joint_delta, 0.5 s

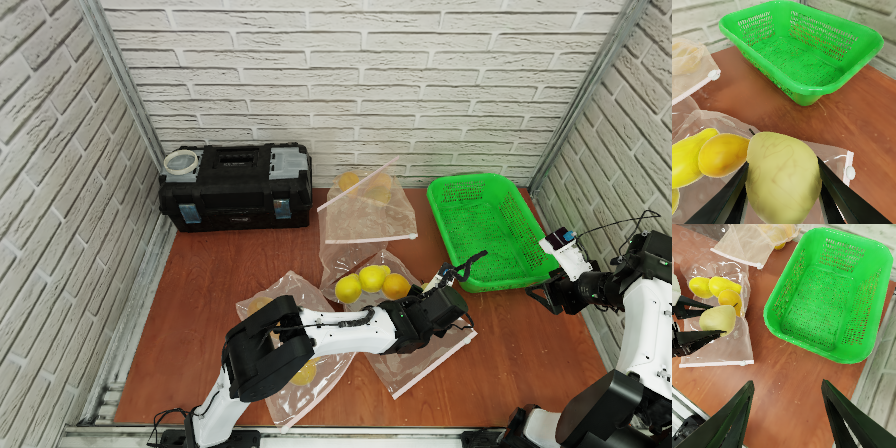R joints -35 73 68 -67 -36 -61, 269 -373 214, 54 33 -78, 52 -86 -1, 70. L joints -67 120 85 -8 -28 -21, 285 -171 110, 68 -41 -61, -54 -84 -3, 60. Camera -126 51 887, 63 0 -77, 1 -100 0

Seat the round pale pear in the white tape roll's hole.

R500500500500500500499 L497474497490504497489
